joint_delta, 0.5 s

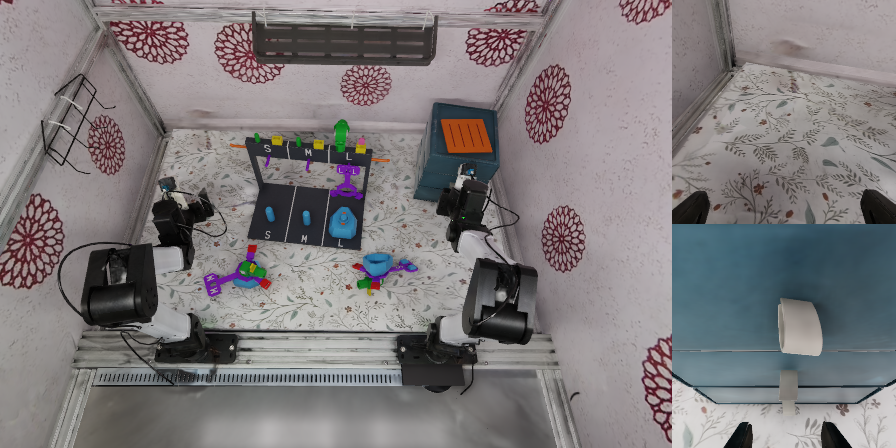R joints -11 84 39 13 0 1, 405 -378 138, 84 -15 -53, -17 -98 0, 41. L joints 9 90 24 46 -2 -4, 396 376 123, 93 18 -31, 21 -98 6, 93. Camera -150 -33 972, 48 -1 -88, 0 -100 2

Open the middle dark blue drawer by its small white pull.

R498577538544499497499 L461429537316536534500
